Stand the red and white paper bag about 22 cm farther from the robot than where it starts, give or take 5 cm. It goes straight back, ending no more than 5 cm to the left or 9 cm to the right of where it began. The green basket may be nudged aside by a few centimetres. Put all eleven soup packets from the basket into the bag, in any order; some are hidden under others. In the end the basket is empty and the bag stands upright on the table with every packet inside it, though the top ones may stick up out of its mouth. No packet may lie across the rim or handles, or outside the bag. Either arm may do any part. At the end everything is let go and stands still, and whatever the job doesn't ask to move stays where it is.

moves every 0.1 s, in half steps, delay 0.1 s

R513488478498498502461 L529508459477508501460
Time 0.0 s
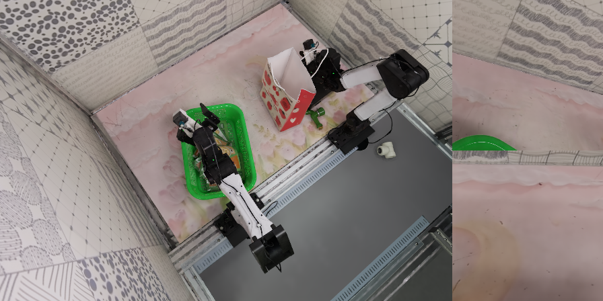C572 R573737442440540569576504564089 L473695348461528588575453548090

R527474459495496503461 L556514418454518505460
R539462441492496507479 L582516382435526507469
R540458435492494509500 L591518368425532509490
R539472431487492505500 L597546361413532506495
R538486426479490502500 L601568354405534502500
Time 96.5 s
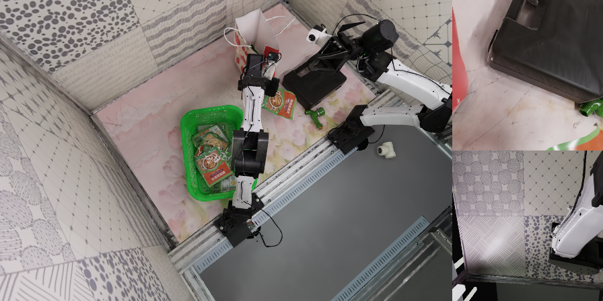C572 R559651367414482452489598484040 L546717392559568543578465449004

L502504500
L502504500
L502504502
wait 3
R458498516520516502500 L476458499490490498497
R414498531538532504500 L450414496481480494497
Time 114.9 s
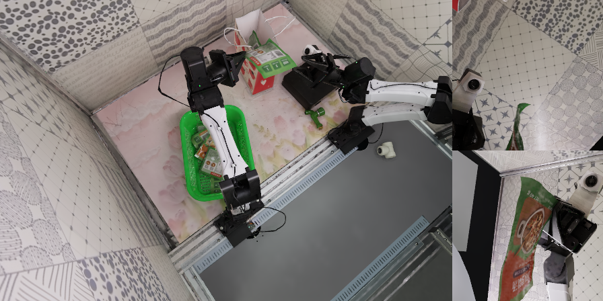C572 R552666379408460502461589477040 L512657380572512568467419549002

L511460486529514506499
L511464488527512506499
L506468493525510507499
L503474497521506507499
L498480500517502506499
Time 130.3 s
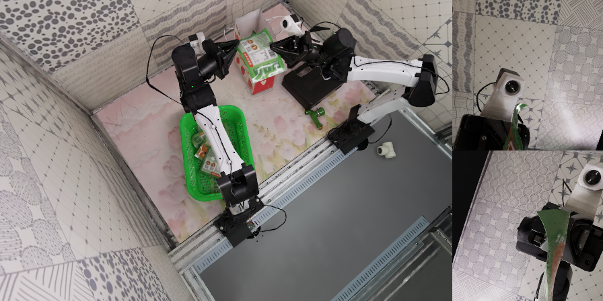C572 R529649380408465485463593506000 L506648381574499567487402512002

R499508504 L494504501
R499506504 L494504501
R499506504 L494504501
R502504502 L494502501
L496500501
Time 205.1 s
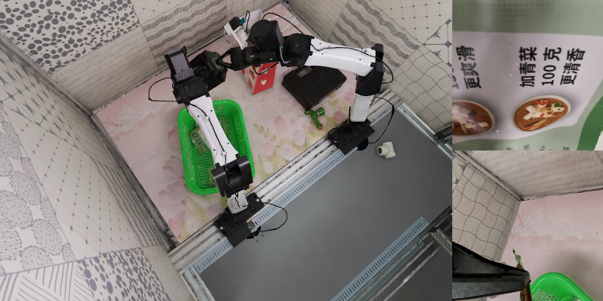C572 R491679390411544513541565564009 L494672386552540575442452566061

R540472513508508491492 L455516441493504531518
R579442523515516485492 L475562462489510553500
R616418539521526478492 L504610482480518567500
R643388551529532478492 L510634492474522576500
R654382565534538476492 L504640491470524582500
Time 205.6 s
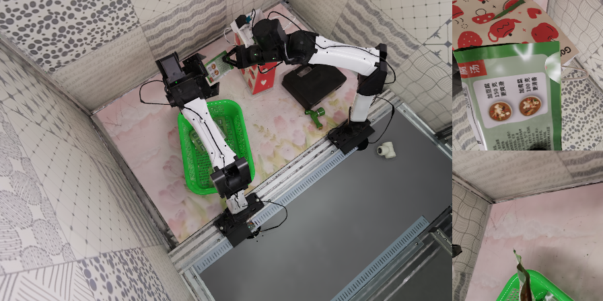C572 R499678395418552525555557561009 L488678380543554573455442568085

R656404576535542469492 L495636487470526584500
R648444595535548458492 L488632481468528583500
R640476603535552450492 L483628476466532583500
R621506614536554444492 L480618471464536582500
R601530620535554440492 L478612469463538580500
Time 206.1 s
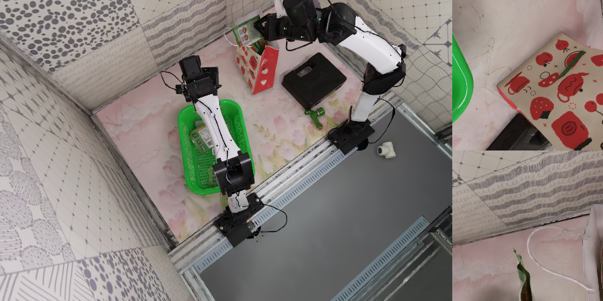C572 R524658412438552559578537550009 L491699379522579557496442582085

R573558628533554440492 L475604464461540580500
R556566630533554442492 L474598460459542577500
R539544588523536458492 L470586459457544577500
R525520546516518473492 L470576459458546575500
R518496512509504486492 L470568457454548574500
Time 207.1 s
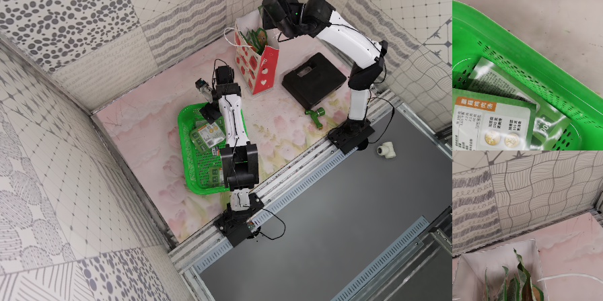C572 R537668437482550585598500521009 L489724368467592522568507573085

R505494495 L476520466458536552500
R505494495 L479512475470522537500
R503494497 L479506483481510523500
R501496496 L485508485486504516500
R501496496 L489510483487504512500
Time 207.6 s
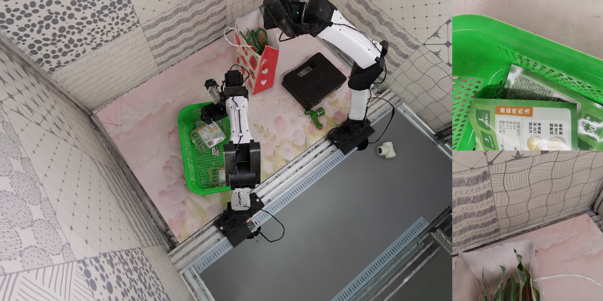C572 R538668437482550585598498522009 L487726365451586516575533557085

R500496498 L491512484488502510500
R500496498 L495512487488502508500
L498508491491502504500
L502506492493500503500
L502502492
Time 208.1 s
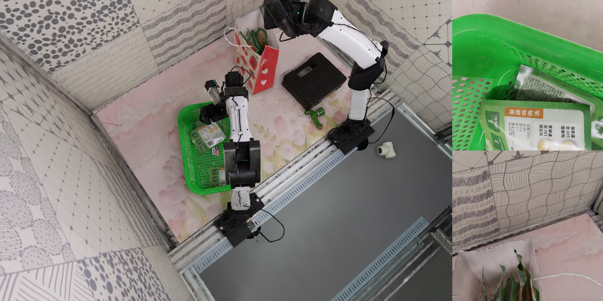C572 R538667437482550585597498522009 L486727364447584513574538555085

L501502494
hold
hold
hold
hold
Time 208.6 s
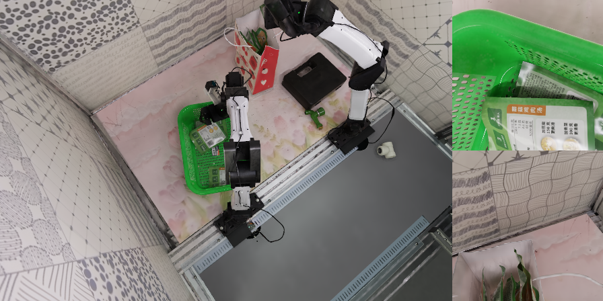C572 R539667437482550585597498522009 L486727363447584512574540554085

hold
R504506499489494502493 L506534499509504504488
R510508500481490502492 L511566496518510510488
R516510499472486504492 L515584499528514514494
R522512501469486504492 L510566522541516517500
R515542507468490497492 L492530558546512514500
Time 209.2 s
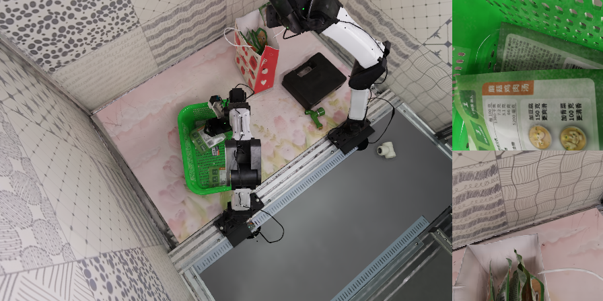C572 R539666436476555580596503527009 L489744355445583511575544549074

R502570511467494491492 L478512573543508511500
R491592512468496487492 L480516567530504504500
R485600515468496485492 L483524543518504502500
R482598517472498486492 L478516518510502502500
R482596517474500486492 L474506507508502500500
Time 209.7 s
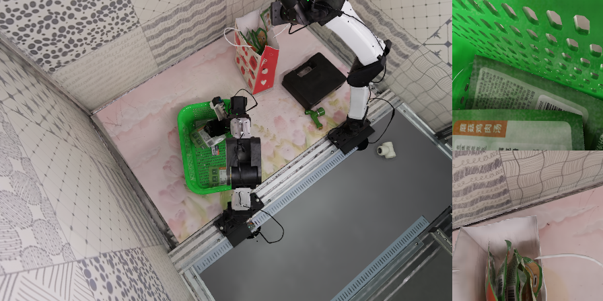C572 R541672437474566571595506529009 L487749362440576527575541552074

R483590515477500485492 L472500496502502502500
R483582515479500485492 L470494489495502503500
R485574513480500488492 L474482486488504510500
R489564512484502490492 L476470487484504517500
R494556511487502493492 L476458487481504523500
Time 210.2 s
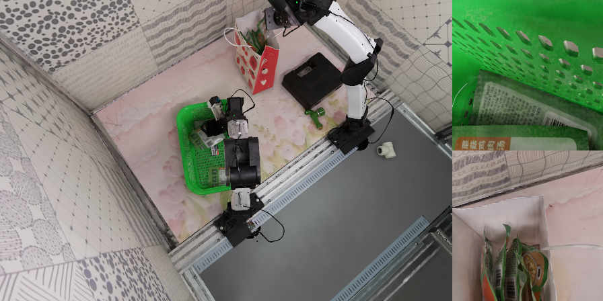C572 R539681439477573564595504530009 L484749362439574528574542552074

R494552509489502494493 L473446490480502526500
R492556509491502494492 L475438495482502529500
R492546509493502496492 L475432501483504531500
R494538509 L475434503483504531500
R494524507 L469436500483504531500
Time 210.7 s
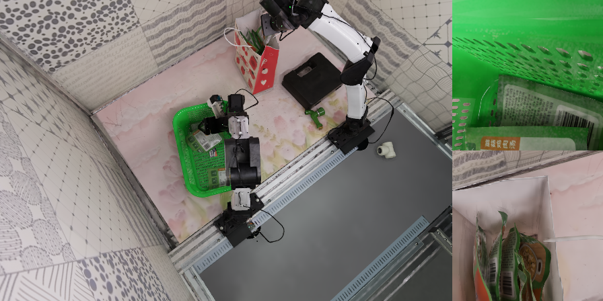C572 R538689439480577561595501530009 L481744360430568520569558544074

R496516507 L463440500486502530500
R499508506 L461442500486502530500
R501504506 L469452504491500523500
R501506504 L478462506495500515500
R501506504 L482470506500498510500
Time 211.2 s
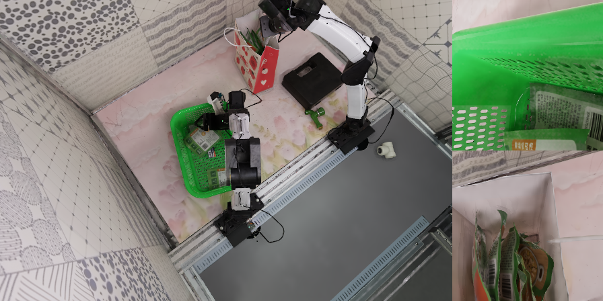C572 R538691439480577561595501530009 L478737360422560516561571535074

R501506504 L487476505501498506500
R501506504 L488478508503498505500
R499506504 L488478510503498505500
R500506502 L488482508
R498504500 L493488505
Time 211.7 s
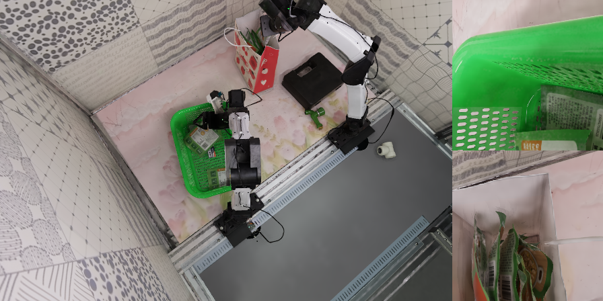C572 R538691440480577560596502529009 L477735360420558515559573534074

R498504500 L496494501
hold
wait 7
R502502498500514500493
R504502499500528500493
R506508501500532500492
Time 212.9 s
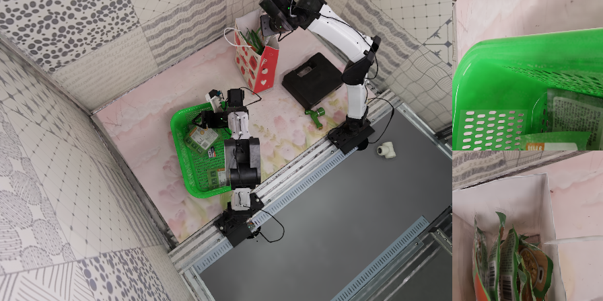C572 R538690440480577560596504526009 L476735360419557515558573535074

R508524502501532494493
R511538496501522488493
R509534498502514488493
R506528499504510491493
R502526500504506491493
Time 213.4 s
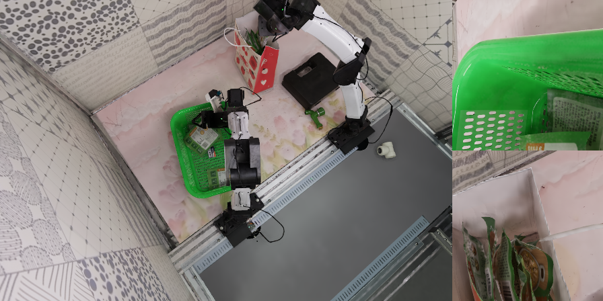C572 R538693439487578561599505513009 L476735360419557515558573535074

R500508502507504495493
R500496502509504498493
R502494502509502498492
R502492500507502497493
R504490501507502497493
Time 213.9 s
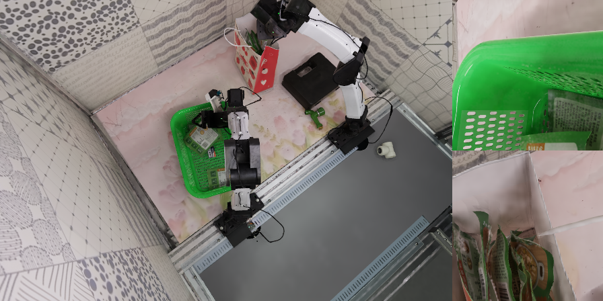C572 R538697439489579560599504512009 L476734360419557515558573535074

R504488501509502498493
R504488501507502497493
R504490501506502499493
R505492503
R504494501
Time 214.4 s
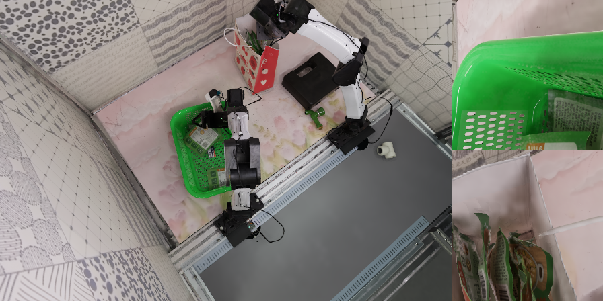C572 R537696439491578562599502512009 L476734360419557515558573535074

R504496501
R504496499
R502496498
hold
hold
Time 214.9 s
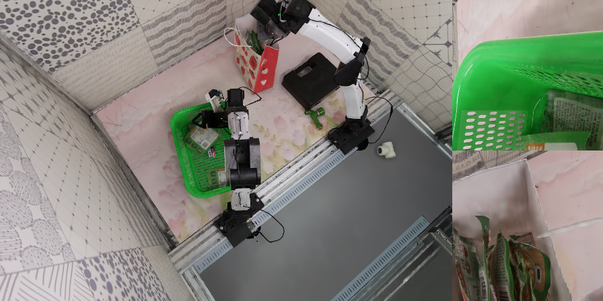C572 R538695439491577563599503512009 L476734360419557515558573535074

hold
R500502500498500500516 L509508506500500500460
R500502500498500500516 L518514512502500498460
R502470480503498505513 L518500512503500497460
R504440460508496512500 L517490508502500492465
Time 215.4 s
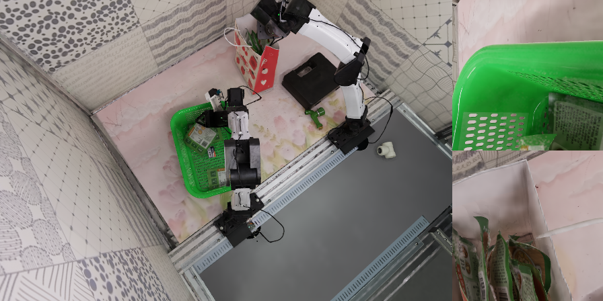C572 R538695439490577563599503511023 L476733361419557516558572538030

R499428438506472509500 L519468506497500493474
R497426428505450505500 L525448505495502495500
R490442430502434498500 L530422504495502495500
R475460433499422496500 L529406498493502496500
R460476430496414491500 L524398491491502496500
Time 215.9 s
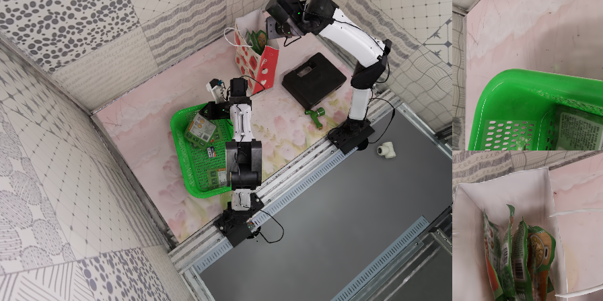C572 R540680429473573563595508531023 L478722366420557519559569541002

R453484425496410489500 L521398486486502497499
R454482419496406489500 L519440479484502499499
R457472415496406491500 L515482477482502498499
R467474434497428495500 L512518474480502498499
R477490454497452497500 L510522480484502499499
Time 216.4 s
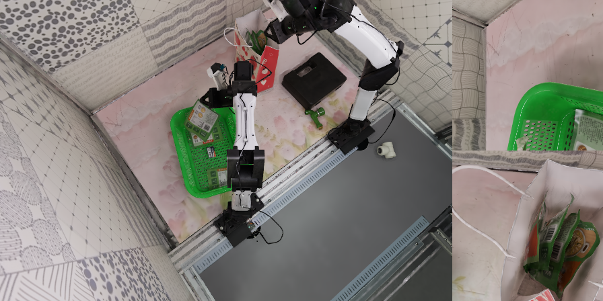C572 R535672418450574545571505571023 L480704367421558520560568542002

R481524472494470491500 L511520488488502499499
R484532480494480491500 L510518490490502500499
R486528487493486492500 L508518493490502500499
R486526489493488494500 L505516495492500498499
R488522491495492495500 L503514497
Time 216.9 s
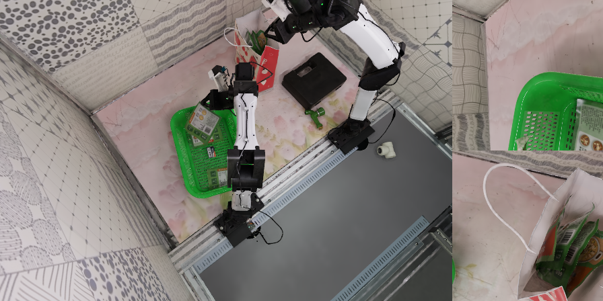C572 R534671414445574538561505579023 L481704365421558518560570539002

R489520496497494495500 L502512500
R492516500 L502510502
R494514501 L501510504
R495508503 L502506502
hold
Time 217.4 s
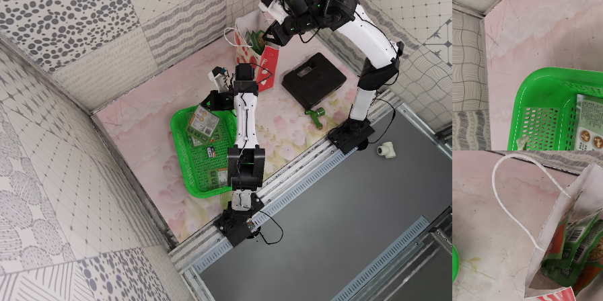C572 R532673413445576534558505582023 L481706365421559516560570538002

hold
R500496502
R502494502
R502494500
R500496500
R500496500
R500496500
R500496500
R500496500
R513492488479508514517 L539480520506524493499
R525490477458516524517 L576460539510548484499
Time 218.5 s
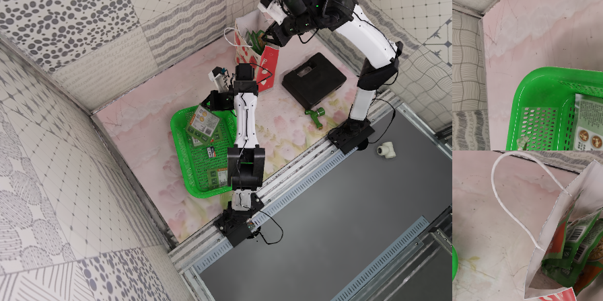C572 R532674413445577534558505582027 L482706365421560516561570537002

R540486466440522532509 L610434548514568481499
R549470461432528539500 L623408548521576480499
R549460453430528542500 L626398543524580485499
R544460446426526542500 L627400539523582488499
R541468443422524539500 L626398531524584493499
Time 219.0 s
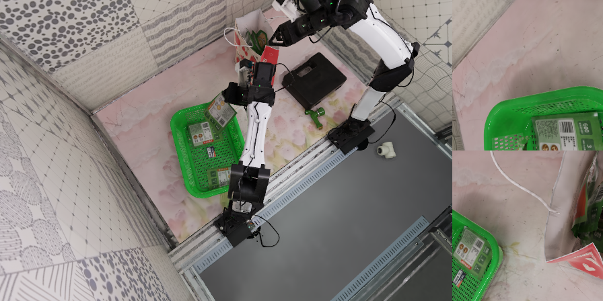C572 R540674406438577516565540564039 L502695371442565550579560513002

R541472443421524536500 L628394523526584495499
R541472439419522534500 L627384510531584500499
R542468435418520532500 L629376501536584504499
R543464433418518530500 L625366488542584505499
R545466432417516527500 L621360479546582506499
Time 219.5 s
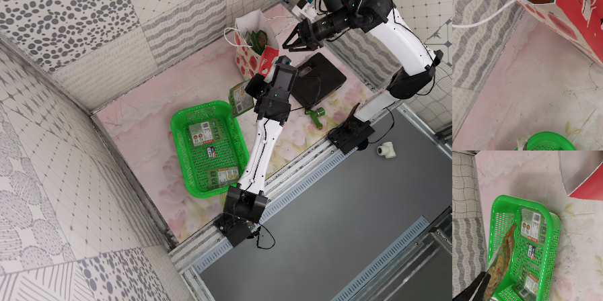C572 R549672396425566493563574525039 L524679371477558578579558480002

R549468431415512525500 L618356466549580508499
R552470429415510523500 L618352455553578511499
R534472448439504518500 L583386466543556507499
R516476464462500514500 L546420483532534503499
R502480482479498510500 L517448497522516501499
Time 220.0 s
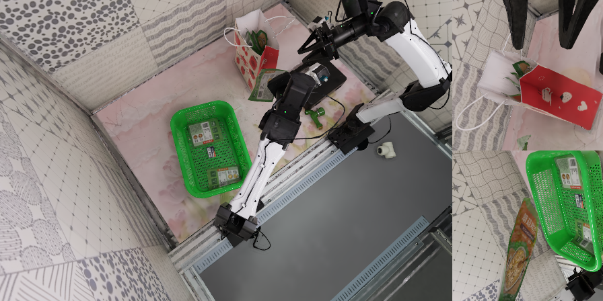C572 R557668385417550475554582483039 L543661364513540591563568461002

R500490492489498506500 L510462502516508499499
R503492495493500505500 L508464502515506497499
R503494497 L506462501515506497499
R503496497 L506466501513504497499
R505496497 L502472498511502496499
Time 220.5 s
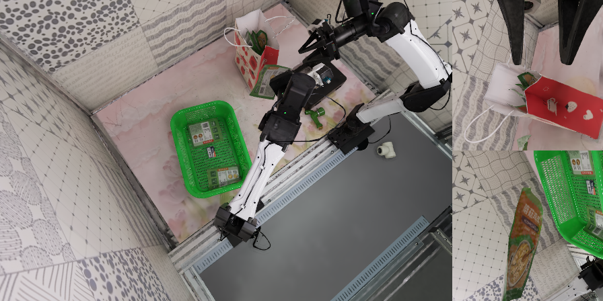C572 R557666383416546471552582477039 L544659364516536592560570462002

R505496497 L498478498507502495499
L498484498
L498494498
hold
L496500501
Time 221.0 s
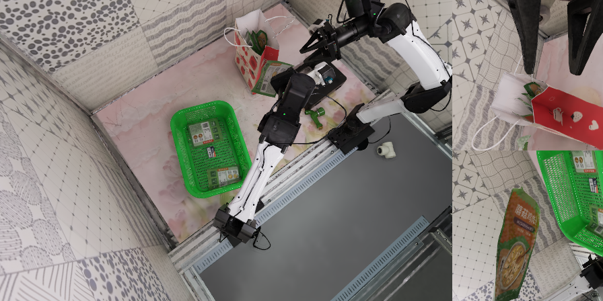C572 R558665383415544471551583477039 L544656364519532593561571464002

hold
R480498500504500493500 L506506499500504510499
R460494498505500487500 L515510497502510521499
R443490498508502481500 L521516496502514529499
R439494499507504477500 L528520496503516535499
R464506505505508478500 L523520499500512527499
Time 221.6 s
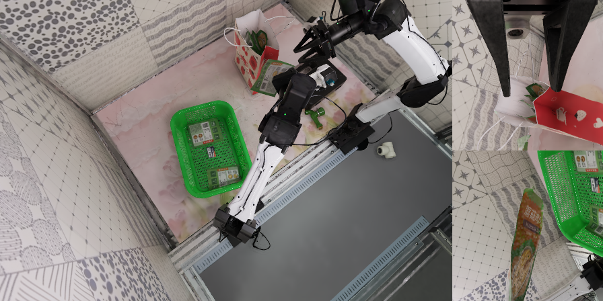C572 R551663381417548470554582481039 L546656364520532593553576462002

R486512507503510484500 L514520503498506518499
R502516509501508488500 L505520505498502512499
R503510505502506490500 L505520505496500507499
R504508501502504492500 L505520505497500505499
R502506502501504494500 L505520505495500505499
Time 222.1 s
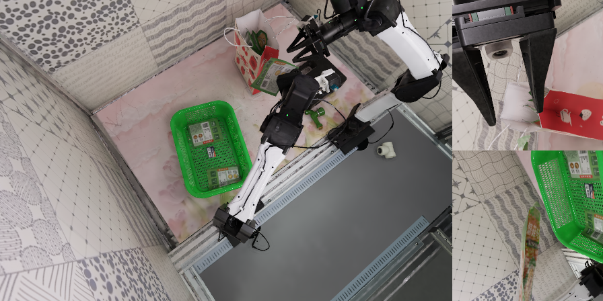C572 R548663382420553473559579481039 L547655363522532592545580462002

L505518505
L503514505
L500508502
L498504500
L498504500
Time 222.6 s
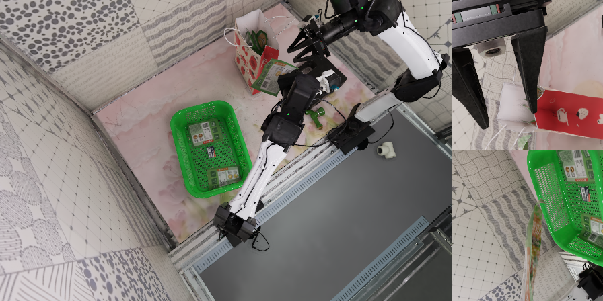C572 R548664382420555474560578480040 L548657364522533592544581460002

L498504500
L498504498
L498504498
hold
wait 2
R487508495
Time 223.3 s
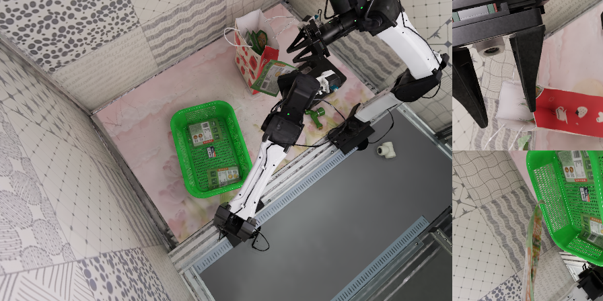C572 R548664382421555474560577480040 L548658364521534592543581460002

R475516491
R465524491
R460530498
R457530501
R454528503
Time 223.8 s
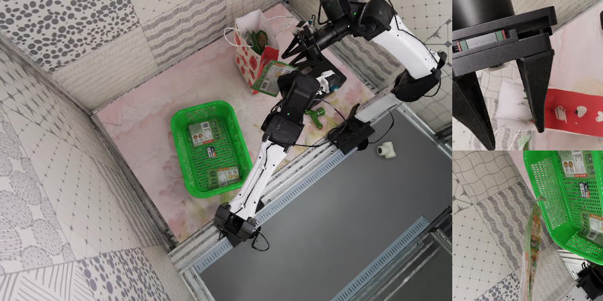C572 R544667379422555472561577481040 L548658364521535591543581460002

R466520505
R478510510
R487504512
R492504509
R494506507
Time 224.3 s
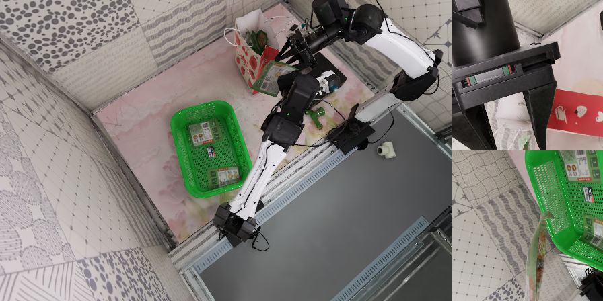C572 R540670379421555473560577480040 L548658364521535591543581460002

R495506505
R497506503
R497502503
R500502502
hold
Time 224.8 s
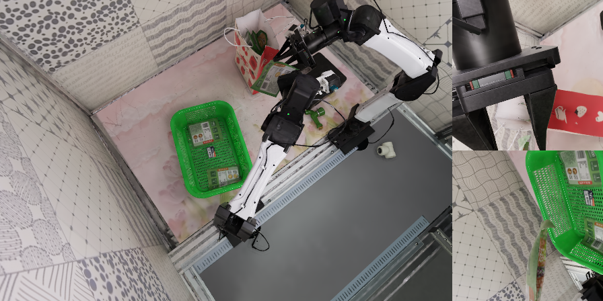C572 R539671380421555474560577480040 L548658364521535591543581460002

R500500500500500500461
R500500500500500500461
R502498500500500500483
R500496500 L504504499
R500496500 L504504499
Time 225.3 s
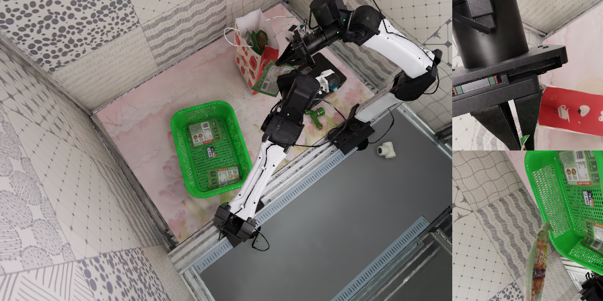C572 R539671380421555474561577480004 L547657364520534592544581461002

L504504499
L504504499
L504504499
L504504501
L502504498
L502504498
L502504498
L504504499
L502502498
L502504500
L490494461497498495540
L475484423495496493540
R496480528524502501497 L451508441485480474540
R492466558547506502497 L426530484479460457520
R490464588566508498497 L418572528466446446513
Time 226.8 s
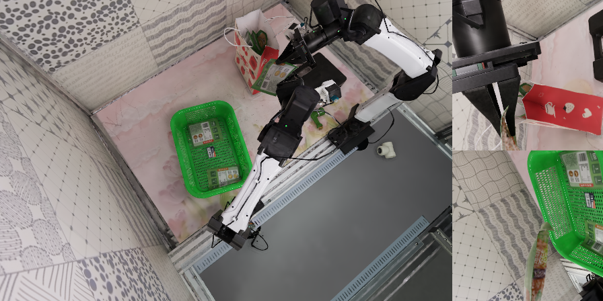C572 R538668381420555477559579484004 L546656354523535591549576458052

R493478603575510491497 L420600549459440440500
R494496615577512484497 L425598543463440435500
R494500623580514480497 L425594535467438434500
R495500630581514476497 L425588527471436433500
R495506632582514472497 L423580525475434433500
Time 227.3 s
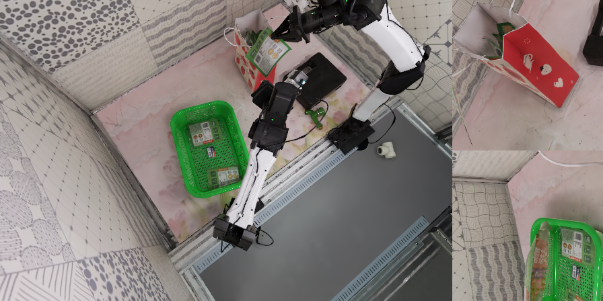C572 R534661400419559506559579517004 L533674359508552585583544466059

R492516635581514466497 L420574520477430434500
R491522637580516462497 L421574518479430436500
R488524643579516457497 L422576512481428437500
R487524647577518457497 L421578508482426439500
R495516609558514467497 L420576501484424439500
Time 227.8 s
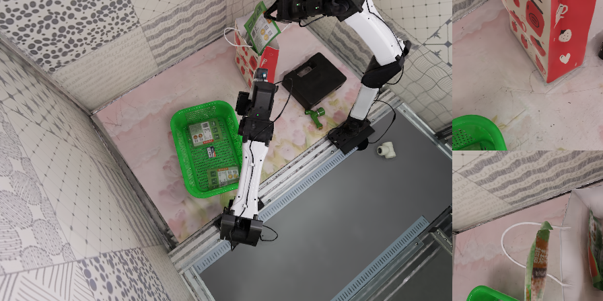C572 R530664425431561539573552545004 L520689361498564576600504500059

R502508566537510479497 L418574499484424441500
R509494533521506490497 L420572493485422444500
R506490518513504497497 L422572490487422446500
R505492513509504498497 L426574482487420446500
R505492513506506499497 L425574480488420448500
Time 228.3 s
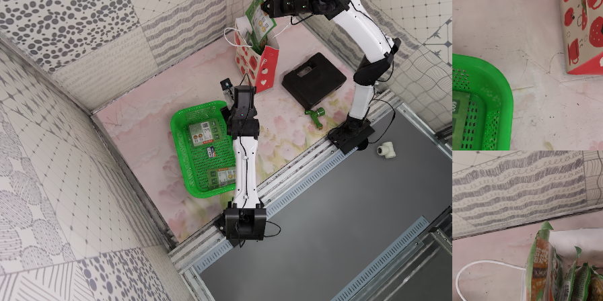C572 R529666435439560552579535551004 L509703360492575566586472543059

R506494511504506501497 L425572476488418450500
R502498509 L426570472490418453500
R501502504 L431568467490416453500
L432568463489416455500
R500506498 L436566462489414455500
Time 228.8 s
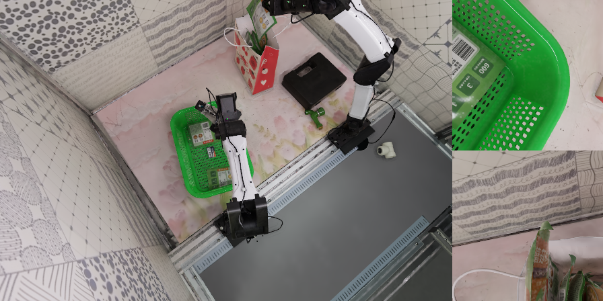C572 R530664437440558555580534550004 L498715355489583554544455578059

R500506498 L440566457489414457500
R500506498 L442566453488414459500
L445566450488414461500
R500504498 L459548463489436473500
L472530476493458484500
